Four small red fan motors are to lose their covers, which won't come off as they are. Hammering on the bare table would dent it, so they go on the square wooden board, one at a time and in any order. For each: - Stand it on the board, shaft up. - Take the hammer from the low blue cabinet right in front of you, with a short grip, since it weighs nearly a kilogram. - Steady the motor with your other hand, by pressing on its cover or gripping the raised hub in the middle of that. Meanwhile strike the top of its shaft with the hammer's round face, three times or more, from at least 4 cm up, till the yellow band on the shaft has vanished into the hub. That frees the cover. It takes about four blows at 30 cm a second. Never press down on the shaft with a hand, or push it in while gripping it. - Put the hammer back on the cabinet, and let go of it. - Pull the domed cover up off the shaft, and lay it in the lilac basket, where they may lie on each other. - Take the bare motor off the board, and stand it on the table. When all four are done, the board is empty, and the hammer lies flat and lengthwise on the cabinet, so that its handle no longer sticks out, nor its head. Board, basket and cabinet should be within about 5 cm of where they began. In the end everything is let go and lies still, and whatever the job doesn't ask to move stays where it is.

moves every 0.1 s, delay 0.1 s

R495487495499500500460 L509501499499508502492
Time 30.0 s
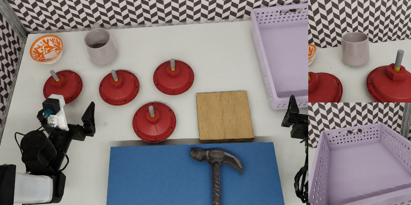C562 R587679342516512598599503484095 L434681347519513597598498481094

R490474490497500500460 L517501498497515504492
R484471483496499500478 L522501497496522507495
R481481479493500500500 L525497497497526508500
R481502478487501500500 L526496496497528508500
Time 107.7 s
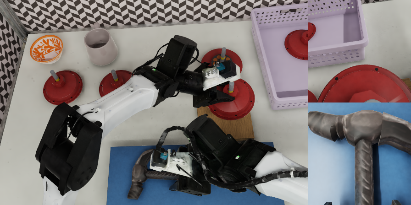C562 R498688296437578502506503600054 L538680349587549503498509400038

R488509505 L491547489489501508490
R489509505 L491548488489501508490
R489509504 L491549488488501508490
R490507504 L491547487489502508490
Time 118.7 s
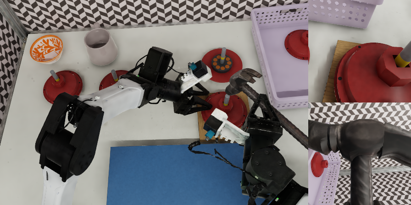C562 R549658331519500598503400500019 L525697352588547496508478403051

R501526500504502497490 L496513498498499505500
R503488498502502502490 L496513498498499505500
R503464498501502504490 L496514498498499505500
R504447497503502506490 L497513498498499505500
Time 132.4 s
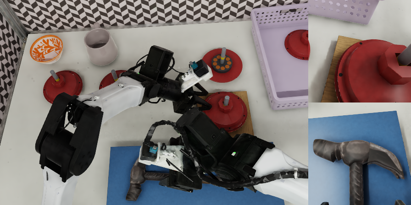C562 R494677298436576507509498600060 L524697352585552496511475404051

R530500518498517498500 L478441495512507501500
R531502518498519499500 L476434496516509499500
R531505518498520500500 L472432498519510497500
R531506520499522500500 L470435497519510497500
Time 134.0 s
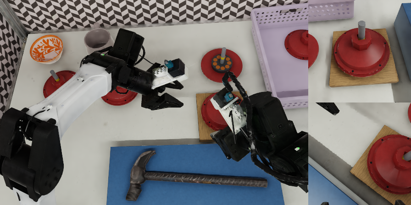C562 R530674322460574554580500560060 L506678346580560496497498400051

R517500516503512502500 L500498502
R519501517502512502500 L500500502
R514501513502510501500
R511501512502507501500
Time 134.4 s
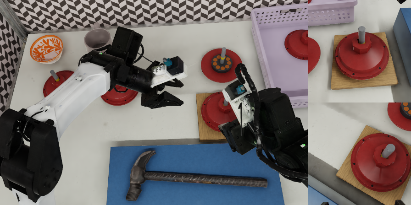C562 R535674326465574558586500551060 L506676346581559496496498400051

R509501511502506501500
R510501512502506501500
R509501512502505501500 L500502501
R509501512502505501500
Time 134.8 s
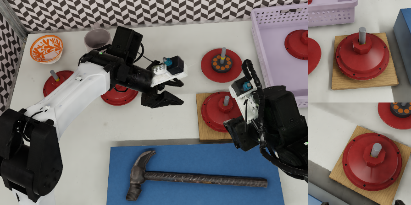C562 R538674328468574560588500547060 L506676347581558496496499400051

R509501512502505501500
R507502511502504501500 L500503500
R504502510502503501500 L500503500
R501502508502502501500 L500503500
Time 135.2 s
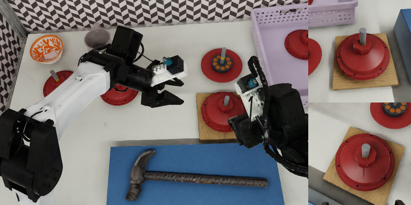C562 R541674329470573561590500544060 L506675347581558497496499400051

R500502507 L500503500
R500502507 L500503500
R500503507 L500503500
R500503506 L500503500
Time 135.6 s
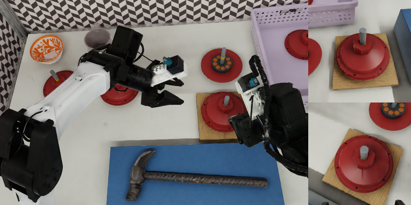C562 R541673330470572562590500544060 L506675347581558497496499400051

R501504504 L500503500
R501504501 L500503500
R501503500 L500503500
R501503499 L500502500
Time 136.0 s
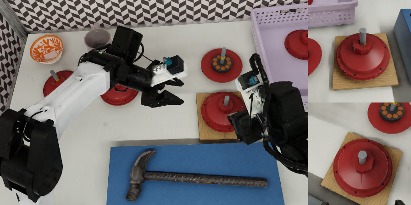C562 R541673331470571563590500543060 L506675347581558497496499400051

R501503499 L500502500
R501502499 L500502500
L500502500
hold
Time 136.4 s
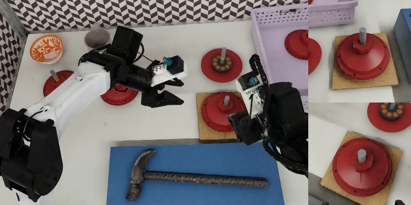C562 R541674331470572563590500543060 L506676347581558496496499400051

hold
hold
hold
R497507507500500500516
R495514514500500500516
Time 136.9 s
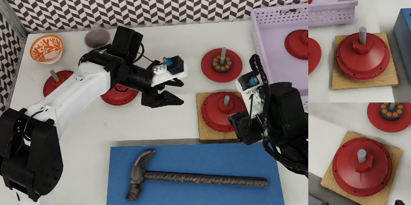C562 R541674331470572563591500543064 L506676347581558496496499400051

R492519520500500500509
R491518523
R490514525
R490511527504500502500
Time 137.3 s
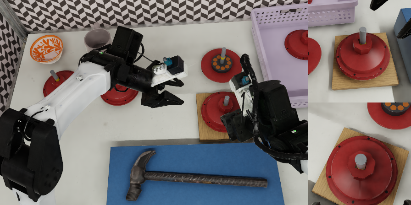C562 R539683336472575560591500542076 L506676347581558496496499400051

R489508527505500502500
R489503525505499502500
R489498524506499502500
R491491520506499502500
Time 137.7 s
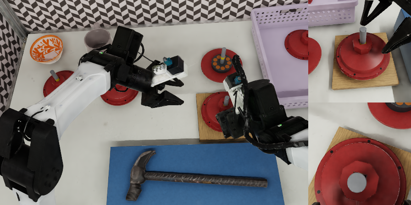C562 R538691341472576559591500542076 L506676347581559496496499400051

R492491518506499502500
R492492516505499502500
R493495515504499502500
R493496514503499501500
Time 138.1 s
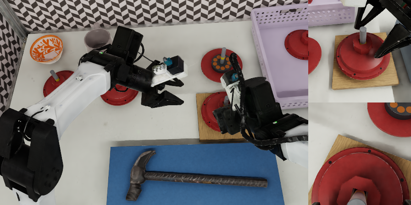C562 R536692344472574561591500542076 L506676347581559496496499400051

R493495514504499501500
R492495515504499502500
R493494513504499502500
R494492511503499501500
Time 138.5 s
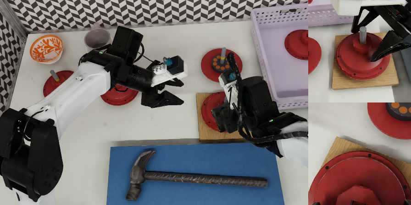C562 R535694346472574561591500542076 L506676347581559496496499400051

R494490509503499501500
R495489509503499501500
R495491507503499501500
R496492506
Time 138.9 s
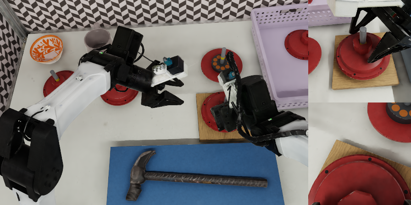C562 R535694347472574561591500542076 L506676347581559496496499400051

R496493505
R497495504
R498497502
hold
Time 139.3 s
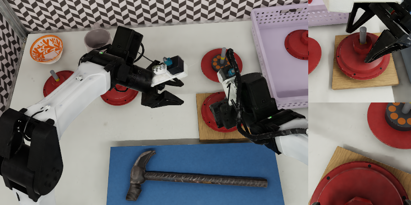C562 R534692348471572563591500542076 L506676347581559496496499400051

hold
hold
R499501500500500500460 L500500500500500500540
R499501500500500500460 L500500500500500500540
R500501500500500500460 L500500500500500500521
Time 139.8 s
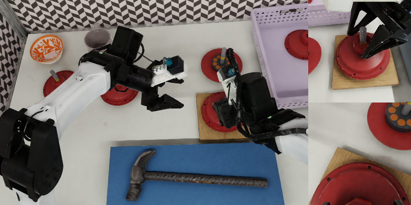C562 R534692349470572563591500542048 L506676347581559496496499400080

R501501500500500500462
R501501500500500500463
R500501500500500500463
R500486501
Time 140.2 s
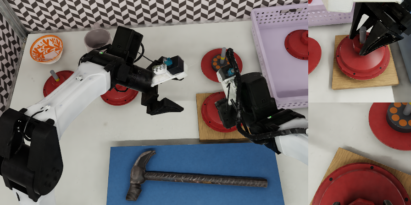C562 R534692348470572563591501542038 L506676347581559496496499400091

R499471502501500500490
R499460502502500500490
R500448502503500501490
R500437502505500502490
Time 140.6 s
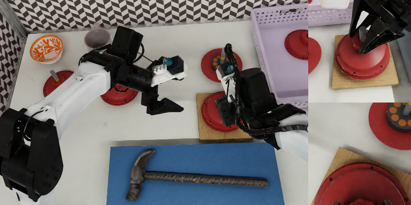C562 R534689348471575560591501542038 L506676347581559496496499400091

R500433502506500502490
R503432504506501502490
R506433506506502502490
R507443505506502502490
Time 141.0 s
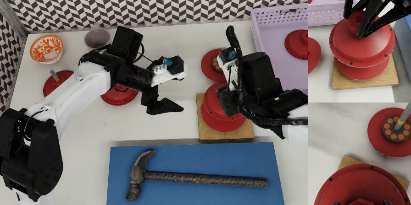C562 R533676349471575560591501542038 L506676347581559496496499400091

R516453511506503502490
R524469512503504501490
R530480515502505500490
R529486518501504500490
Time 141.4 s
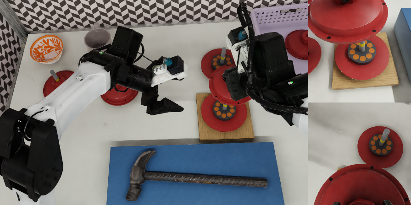C562 R538665355474571565593500538038 L506676347581559496496499400091

R525494519500503501490
R524499520500503501490
R524499520500503501490
R523496521501504502490
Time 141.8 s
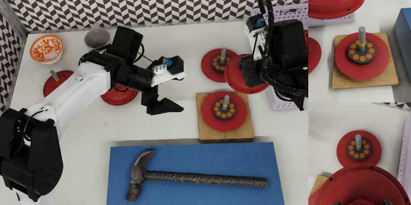C562 R548665362479572566595499531038 L506676347581559496496499400091

R522493523502504502490
R523493523503504502490
R523493523503504502490
R524494524503505502490
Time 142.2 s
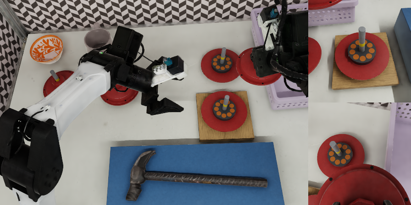C562 R557667369484573567597499525038 L506676347581559496496499400091

R523492525503505502490
R523492526503505502490
R524492525503505502490
R525493524503505502490
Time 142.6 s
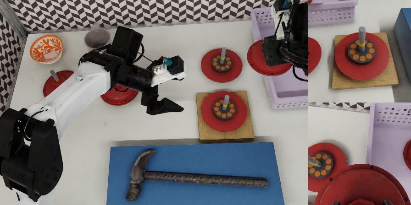C562 R566668377489572568598499518038 L506676347581559496496499400091

R525495523502505502490
R525495523502505502490
R524496522501505502490
R524498521501505502490
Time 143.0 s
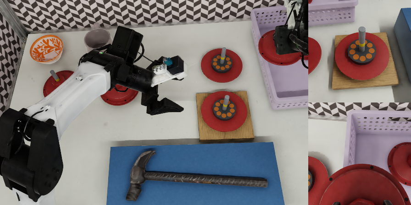C562 R575669385493571570599499511038 L506676347581559496496499400091

R524501521501505502490
R524504520501505502490
R522510518501505501490 L508507499
R519515516501504501490 L517513499
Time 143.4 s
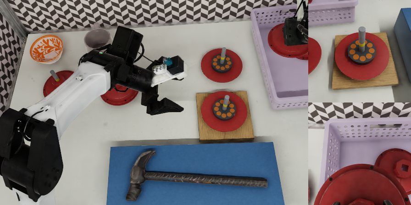C562 R583672393497572570600499505038 L506676347581559496497499400091

R513519512501504501490 L523520500
R509520511503503501490 L527524499
R505521509504503501490 L527524501
R503525506505502502490 L526522503
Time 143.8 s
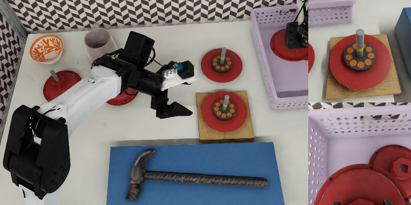C562 R586681395499573568600499503038 L513682346581559495496497400091

R503527504504502502490 L526520504
R503526504503502502490 L527520504
R503518505504502502490 L527521503
R503511506504502501490 L527520504
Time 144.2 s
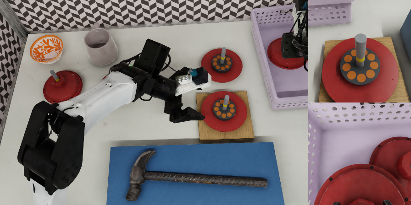C562 R586691395499573568600499503038 L521689345580559494496497400091

R503504505504502501490 L519511505503499498500
R503501504504502502490 L519508506503499498500
R502502502503502502490 L518505508504498498500
R502504501502502502490 L520505508504499498500
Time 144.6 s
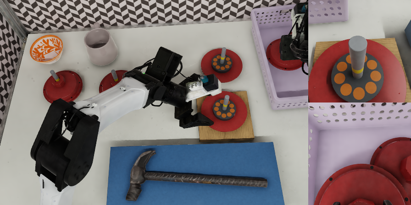C562 R586694396499572570600499503038 L526695345580560494496495400091

R502503501 L516502506504499498500
R502503500 L515500506504499497500
R502504499500502502490 L513498507504499497500
R502504498 L513500507504499498500
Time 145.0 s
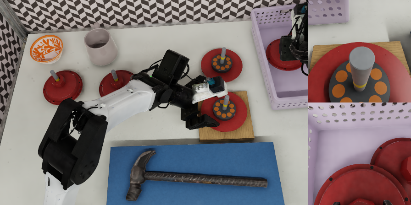C562 R586694397499571570600499503038 L530697345580560495497496400091

R502505498 L513502506503500498500
R502505497499502502490 L513502505503500498500
R502505497 L513500505503500498500
R502505497 L511499505503499498500
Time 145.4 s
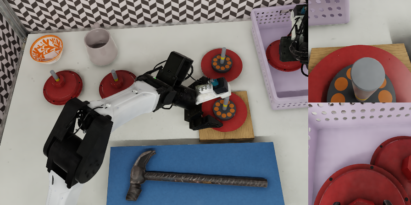C562 R586695396499572570600499503038 L532699345580560495497496400091

R502504498 L509498505503499498500
R502504498 L507498505503500498500
R502503498 L505498505503500499500
R502503498 L505498505503500499500
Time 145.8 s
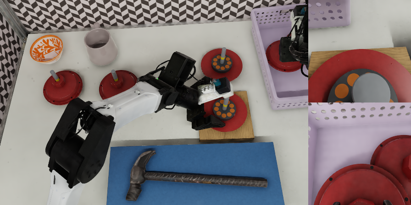C562 R586696396499572569600499502038 L534699345580559495497496400091

R502502498 L504498504503500499500
R502502498 L504498503
R502502498 L503498502
R502502498 L502498502
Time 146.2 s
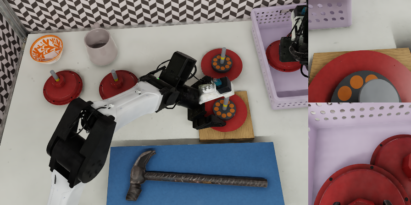C562 R586696396499571570600500501038 L534699346580559496497497400091

R502502497 L501498501
R502502497
R501502497
R501502497
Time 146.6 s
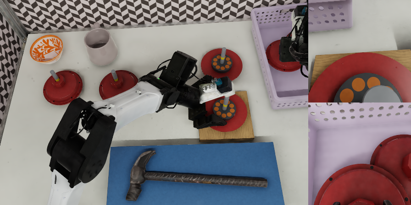C562 R587696397499571570600500501038 L535699346581559497497498400091

R501502497
R501502497498500500517 L500500500500500500460
R501502497498500500517 L500500500500500500460
R501502497498500500515 L500500500500500500460
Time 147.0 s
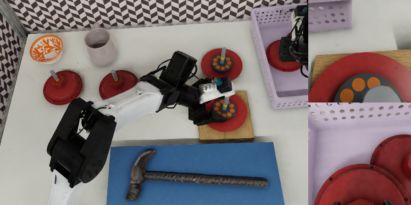C562 R587696396499571570600501501046 L535699346581559497497499400068

R498499500 L500500501500500500460
R498499500 L500500500500500500460
R498498501 L500500500500500500460
R498478497 L506480503504501495490
